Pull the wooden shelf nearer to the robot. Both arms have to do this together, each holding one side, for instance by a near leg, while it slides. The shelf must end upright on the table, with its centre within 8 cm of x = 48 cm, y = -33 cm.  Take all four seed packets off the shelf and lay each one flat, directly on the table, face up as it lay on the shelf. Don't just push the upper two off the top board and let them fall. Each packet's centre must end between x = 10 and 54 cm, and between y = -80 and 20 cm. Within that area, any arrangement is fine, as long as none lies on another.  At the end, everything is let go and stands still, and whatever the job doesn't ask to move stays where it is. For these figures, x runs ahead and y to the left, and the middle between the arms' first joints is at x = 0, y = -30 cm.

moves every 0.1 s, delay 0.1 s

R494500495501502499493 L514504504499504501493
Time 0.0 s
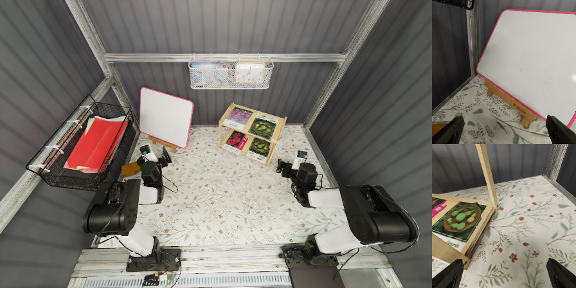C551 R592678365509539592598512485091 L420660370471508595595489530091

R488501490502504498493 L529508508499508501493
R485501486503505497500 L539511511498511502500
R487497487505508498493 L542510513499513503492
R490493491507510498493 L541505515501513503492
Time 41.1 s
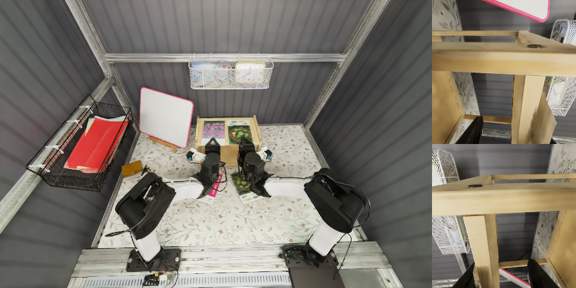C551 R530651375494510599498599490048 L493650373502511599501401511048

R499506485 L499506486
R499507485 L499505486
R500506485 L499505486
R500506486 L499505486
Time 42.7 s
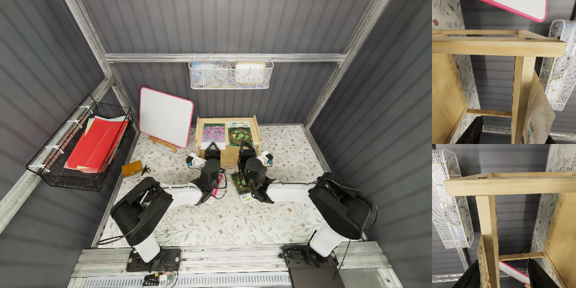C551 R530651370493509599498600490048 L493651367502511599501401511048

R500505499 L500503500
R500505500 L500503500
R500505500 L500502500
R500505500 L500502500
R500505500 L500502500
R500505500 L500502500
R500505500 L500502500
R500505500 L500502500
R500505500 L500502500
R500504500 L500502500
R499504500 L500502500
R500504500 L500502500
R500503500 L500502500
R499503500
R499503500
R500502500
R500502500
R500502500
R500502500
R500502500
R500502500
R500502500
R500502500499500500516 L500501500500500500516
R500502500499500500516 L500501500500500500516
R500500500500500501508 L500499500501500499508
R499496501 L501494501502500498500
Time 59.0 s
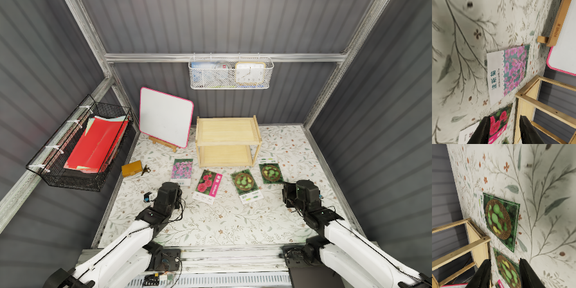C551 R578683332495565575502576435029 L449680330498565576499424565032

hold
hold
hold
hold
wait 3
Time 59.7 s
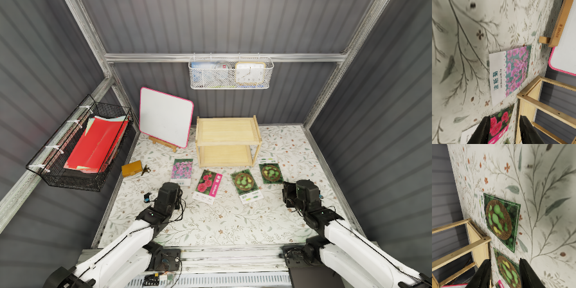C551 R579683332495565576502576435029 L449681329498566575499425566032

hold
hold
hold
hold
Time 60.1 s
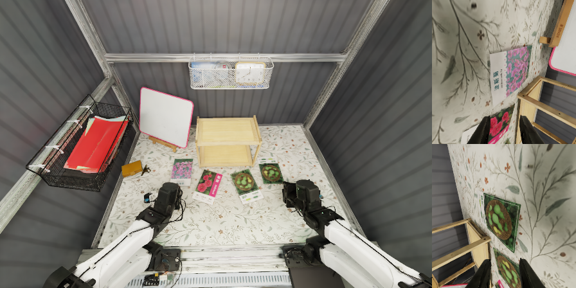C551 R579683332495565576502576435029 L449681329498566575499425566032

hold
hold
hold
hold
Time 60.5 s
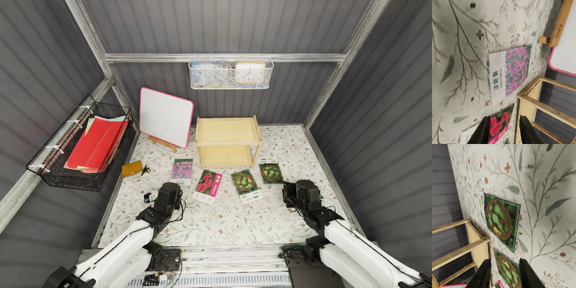C551 R579683332495565576502576435029 L449681330498566576499424565032

done
